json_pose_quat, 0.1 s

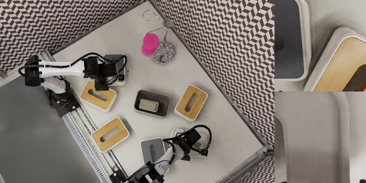R 376 -321 38, 22 -25 -94, -73 -69 2, 68. L 215 200 123, 11 -6 -99, -55 -84 -1, 68. Camera 139 -219 1380, 15 22 -96, 83 -56 0
{"right": {"position": [0.376, -0.321, 0.038], "rotation": [0.075, 0.905, -0.390, 0.152], "gripper": 0.068}, "left": {"position": [0.215, 0.200, 0.123], "rotation": [0.011, 0.956, -0.286, 0.061], "gripper": 0.068}}

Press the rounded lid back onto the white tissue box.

{"right": {"position": [0.381, -0.321, 0.037], "rotation": [0.071, 0.908, -0.386, 0.148], "gripper": 0.069}}
